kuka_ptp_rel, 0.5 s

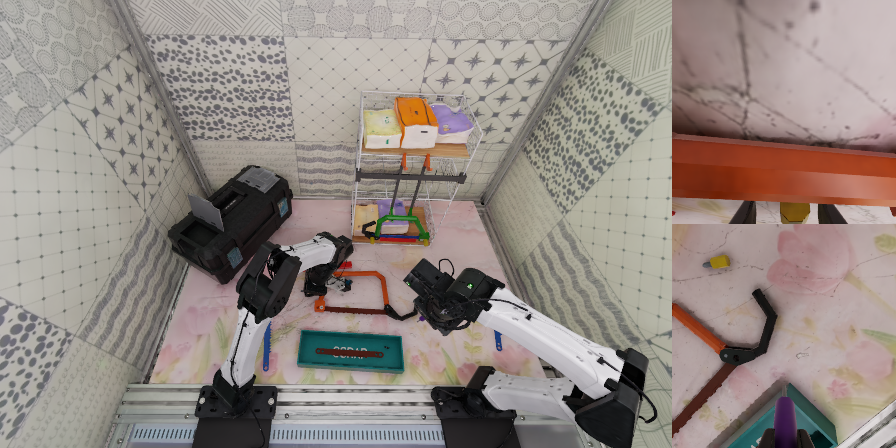R joints 46 68 62 -75 15 97, 173 -188 176, 28 -8 -96, -77 -61 -17, 13. L joints -36 126 89 -66 -19 54, 318 143 16, 0 38 -93, -100 2 1, 36. Camera -119 62 894, 63 -1 -78, 0 -100 1

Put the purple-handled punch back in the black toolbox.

R: PTP_REL {A1 2.33, A2 -5.30, A3 -8.81, A4 22.01, A5 0.90, A6 4.53}
R: GRIP(0.0)
L: PTP_REL {A1 0.18, A2 -5.24, A3 1.20, A4 -6.19, A5 0.32, A6 -1.82}
L: GRIP(42.0)
